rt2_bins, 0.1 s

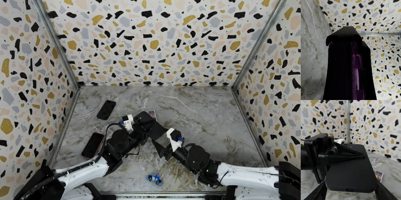R 216 8 237, 71 70 -3, 70 -71 0, 74. L 275 44 244, 70 -71 -2, 1 -1 100, 9. Camera -138 62 889, 65 -1 -76, 0 -100 1

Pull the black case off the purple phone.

0 127 126 128 128 128 128 80 128 128 128 128 128 128 255
